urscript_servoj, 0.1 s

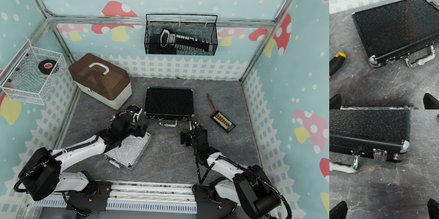R joints 29 71 19 14 14 11, 301 -194 69, 79 14 -60, 18 -98 2, 98. L joints -39 77 39 1 -10 -7, 319 90 129, 72 -35 -59, -44 -90 -1, 97. Camera -108 -49 945, 53 1 -85, 4 -100 2
servoj([0.5025, 1.2398, 0.3349, 0.2384, 0.2457, 0.1866]) # right
rq_move(0) # right
servoj([-0.6852, 1.3459, 0.6858, 0.0205, -0.1814, -0.1143]) # left
rq_move(2) # left

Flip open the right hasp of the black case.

servoj([0.5094, 1.2429, 0.3482, 0.2506, 0.2528, 0.1948]) # right
servoj([-0.6893, 1.3483, 0.7091, 0.0103, -0.1763, -0.1184]) # left
